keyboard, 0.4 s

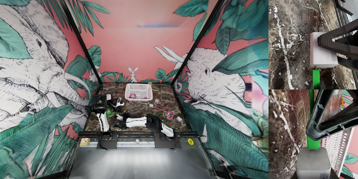R -71 827 331, 5 49 87, -1 -87 49, 34. L -133 832 352, 77 53 -36, -5 -50 -86, 8. Camera 900, 1 77 63, 100 -2 0

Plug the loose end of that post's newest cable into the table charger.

R> a12 r3 s3 q1 j3 x16 L> d10 r6 w1 l1 x8
